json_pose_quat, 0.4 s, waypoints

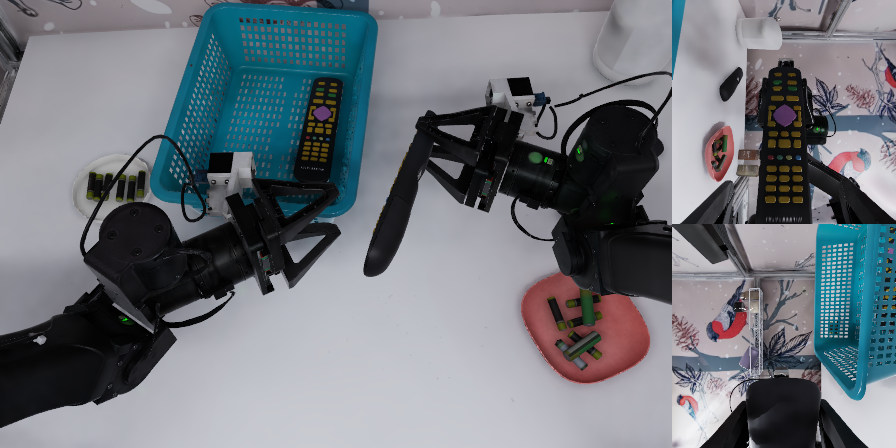R 395 -85 200, 37 93 -1, -1 -1 -100, 47. L 298 23 206, 47 -88 -4, 4 -2 100, 71. Camera 10 -15 724, 47 4 -88, 3 -100 -3
{"right": {"position": [0.395, -0.085, 0.200], "rotation": [0.692, -0.697, 0.136, -0.128], "gripper": 0.047}, "left": {"position": [0.298, 0.023, 0.206], "rotation": [0.674, 0.698, 0.183, 0.158], "gripper": 0.071}}

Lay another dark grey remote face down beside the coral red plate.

{"right": {"position": [0.388, -0.098, 0.200], "rotation": [0.587, -0.776, 0.191, -0.129], "gripper": 0.002}, "left": {"position": [0.296, 0.022, 0.213], "rotation": [0.606, 0.771, 0.083, 0.179], "gripper": 0.072}}
